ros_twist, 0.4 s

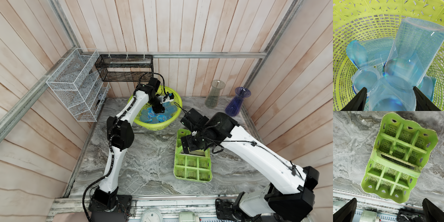R 222 -86 232, 24 6 -97, 28 -96 1, 94. L 523 94 134, 30 -34 -89, -92 -34 -18, 65. Camera -51 28 799, 63 4 -77, 6 -100 0

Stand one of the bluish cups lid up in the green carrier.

right_twist: {linear: {x: 0.000, y: 0.000, z: 0.000}, angular: {x: 0.00, y: 0.00, z: 0.00}}
right_gripper: {position: 0.094}
left_twist: {linear: {x: -0.001, y: 0.001, z: 0.001}, angular: {x: 0.00, y: 0.00, z: 0.00}}
left_gripper: {position: 0.064}
